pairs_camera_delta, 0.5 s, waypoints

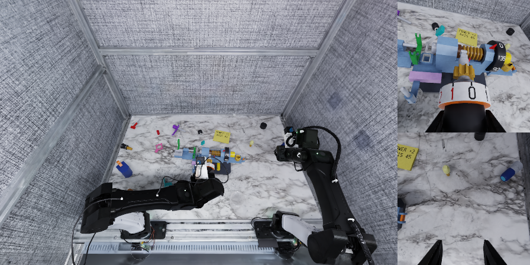R 387 93 777, 1 4 100, 100 1 -1, 43. L 41 180 747, 26 -32 91, 95 -7 -29, 43. Camera 878, 0 -63 -78

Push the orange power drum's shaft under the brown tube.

R: position x=+0 y=+0 z=+0 rotation rx=+0.0 ry=+0.1 rz=+0.1 grip=+1 | L: position x=+19 y=+38 z=+37 rotation rx=+1.8 ry=-2.6 rz=-1.3 grip=-15
